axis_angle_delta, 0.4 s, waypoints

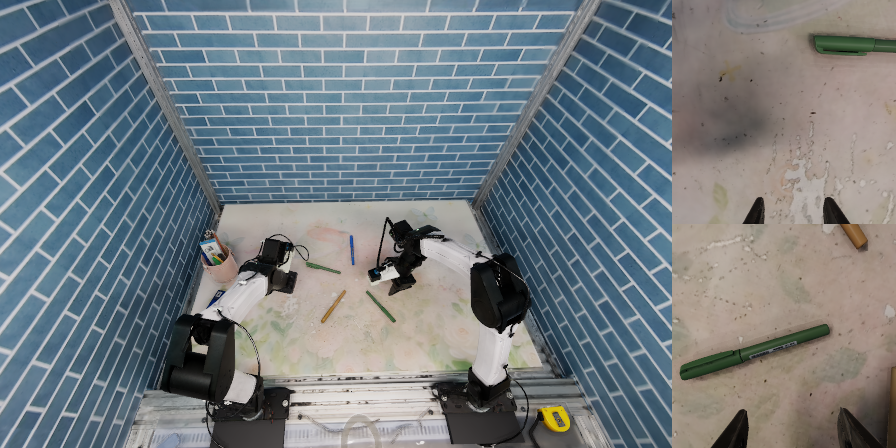R 316 -102 72, -14 37 -92, 95 32 -2, 51. L 332 234 89, 41 -11 -91, -27 -96 0, 34. Camera -107 86 906, 64 -2 -77, -3 -100 0

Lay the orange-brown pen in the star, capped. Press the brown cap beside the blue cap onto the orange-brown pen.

right position: 1.1 -9.8 1.6; rotation: 0.05 -0.05 -1.00 23.9; gripper: 5.2
left position: -0.1 -0.1 0.0; rotation: -0.83 0.52 0.20 0.3; gripper: 3.4
